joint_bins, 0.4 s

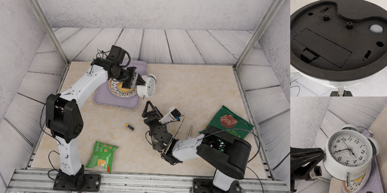R joints 62 102 34 68 51 64, 307 -14 181, 98 18 0, 8 -44 -89, 65. L joints -20 115 104 -49 41 -98, 417 33 211, 14 -75 -65, 87 -22 44, 6. Camera -96 -1 867, 55 3 -83, 4 -100 0

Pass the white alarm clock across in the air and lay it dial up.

128 129 128 128 128 128 187 128 125 129 131 133 128 0
